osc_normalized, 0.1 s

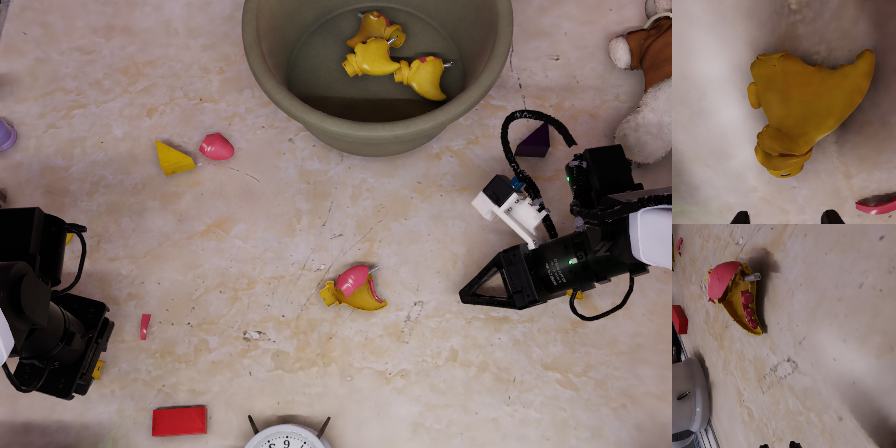R 244 -123 48, -13 80 -58, 33 -51 -79, 11. L 161 313 50, -1 -1 -100, 97 -25 -1, 35. Camera -7 -1 850, 39 4 -92, 2 -100 -4

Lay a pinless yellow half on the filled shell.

[0.000, 0.000, 0.000, 0.000, 0.000, 0.000, 0.79, -0.008, 0.004, -0.041, 0.000, 0.000, 0.000, 0.26]
